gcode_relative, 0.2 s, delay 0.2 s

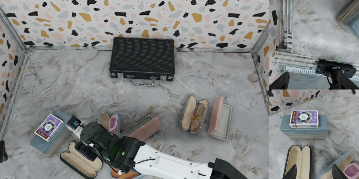R 233 174 177, 40 66 -63, 86 -51 1, 54. L 146 448 186, 0 -1 -100, 21 -98 0, 78. Camera -12 -9 933, 50 2 -87, 3 -100 0

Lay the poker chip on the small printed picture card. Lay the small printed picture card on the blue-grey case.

T1 G91 G1 X-0.2 Y0.0 Z-0.7
T2 G91 G1 X0.0 Y0.0 Z0.0 A0.0 B0.0 C0.0 S78.3
